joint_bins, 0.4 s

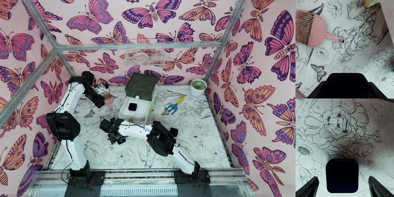R joints 66 131 108 -54 11 36, 234 135 45, 25 13 -96, 47 -89 0, 78. L joints -1 117 117 -79 9 40, 431 268 182, 19 -17 -97, -67 -74 0, 59. Camera -126 -66 895, 63 1 -78, -1 -100 -2

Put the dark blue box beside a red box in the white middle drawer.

128 128 127 129 128 128 215 128 128 128 128 128 128 150
